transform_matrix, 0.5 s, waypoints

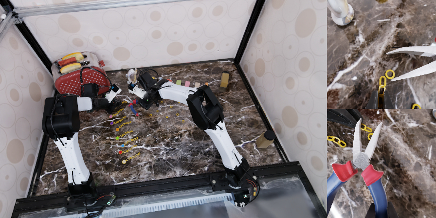R 435 68 42, 32 42 -85, 81 -59 2, 13. L 476 201 13, 45 -62 -64, -81 -58 0, 8. Camera -178 -2 859, 57 -4 -82, -11 -99 -2
right matrix: 0.489 0.810 0.324 0.435 0.693 -0.587 0.419 0.068 0.529 0.020 -0.848 0.042; gripper: 0.013
left matrix: 0.376 -0.811 0.447 0.476 -0.524 -0.585 -0.620 0.201 0.764 -0.001 -0.645 0.013; gripper: 0.008

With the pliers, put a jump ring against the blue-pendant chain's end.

right matrix: 0.482 0.813 0.327 0.435 0.689 -0.582 0.431 0.068 0.541 0.017 -0.841 0.043; gripper: 0.000
left matrix: 0.376 -0.811 0.448 0.476 -0.524 -0.585 -0.620 0.201 0.765 -0.002 -0.644 0.013; gripper: 0.004
